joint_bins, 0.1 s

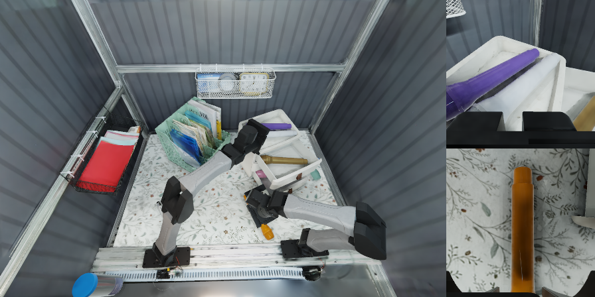R joints 57 74 45 -50 8 34, 109 -133 59, 22 8 -97, 38 -93 1, 55. L joints -48 119 111 -12 0 1, 413 -148 254, 64 -69 -34, -74 -67 -1, 0. Camera -107 54 899, 62 -3 -79, -6 -100 -1

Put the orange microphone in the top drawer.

128 130 123 135 128 128 189 128 128 128 128 128 128 0
